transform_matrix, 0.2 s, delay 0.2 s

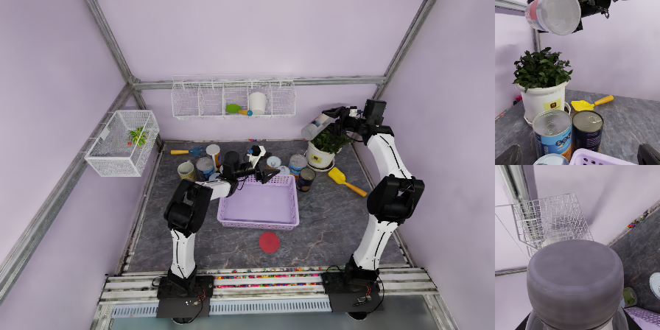R 563 -265 324, 67 69 -27, -19 -20 -96, 55. L 414 -38 215, 24 -97 2, -97 -24 1, 88. Camera -120 78 876, 62 -1 -78, -2 -100 0
right matrix: 0.714 -0.189 0.674 0.563 -0.700 -0.198 0.686 -0.265 0.004 -0.962 -0.274 0.324; gripper: 0.055
left matrix: 0.009 -0.970 0.244 0.414 0.023 -0.243 -0.970 -0.038 1.000 0.014 0.020 0.215; gripper: 0.088

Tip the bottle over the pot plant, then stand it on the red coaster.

right matrix: 0.637 -0.421 0.645 0.566 -0.722 -0.034 0.691 -0.274 -0.269 -0.906 -0.326 0.311; gripper: 0.014
left gripper: 0.089
